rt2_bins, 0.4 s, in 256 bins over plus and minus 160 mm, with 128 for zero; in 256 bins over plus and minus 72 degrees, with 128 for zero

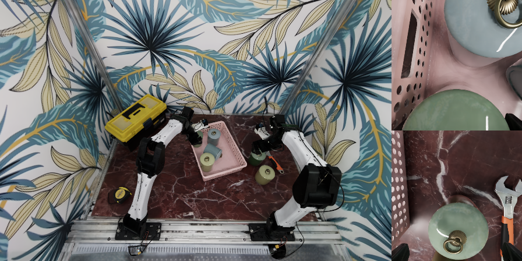R 370 -305 131, 24 9 -97, 32 -95 -1, 89. L 487 38 70, 20 -48 -86, -92 -40 1, 89. Camera -97 59 880, 62 -1 -79, 0 -100 2

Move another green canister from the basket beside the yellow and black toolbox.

0 128 128 128 128 128 128 0 128 128 128 128 128 128 1
